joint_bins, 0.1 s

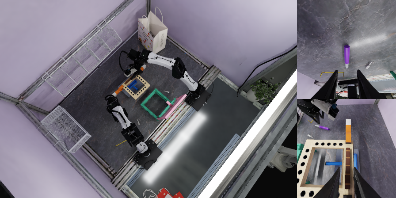R joints 20 132 125 -64 -41 -62, 444 -27 156, 1 70 -71, 100 -2 -1, 29. L joints -13 106 80 -73 -1 5, 291 238 79, -16 6 -98, -33 -94 0, 41. Camera -11 290 1498, 18 -20 -96, -74 -67 0

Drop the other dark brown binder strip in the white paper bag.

129 128 126 131 128 129 79 128 128 128 128 128 128 113
